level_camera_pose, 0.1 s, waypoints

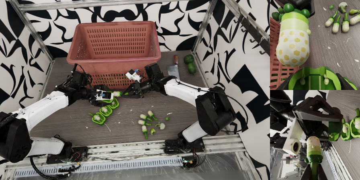R -62 622 397, -93 26 -25, 19 95 26, 11. L -145 680 422, 76 61 22, -11 46 -88, 66. Camera 841, -1 82 57, 100 2 0
R484656349407526475519595526011 L464670356576561522489546412066

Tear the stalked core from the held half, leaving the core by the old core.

R494664345413546483539586533000 L462656359576561523488547413063
